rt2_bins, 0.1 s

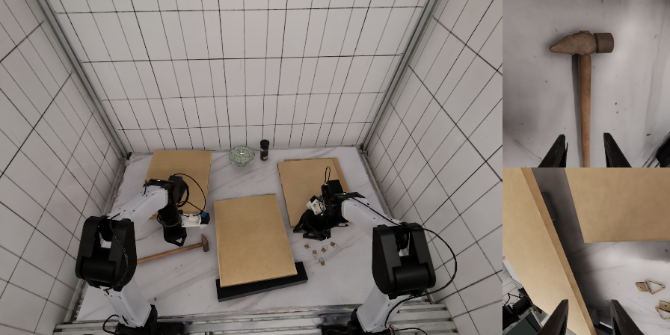R 309 -165 75, 2 58 -82, -17 -80 -57, 43. L 277 255 76, -14 -5 -99, -94 -30 15, 34. Camera -113 1 919, 65 1 -76, 2 -100 0

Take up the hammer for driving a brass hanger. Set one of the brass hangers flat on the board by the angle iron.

0 126 122 127 117 131 117 138 128 128 128 128 128 128 162
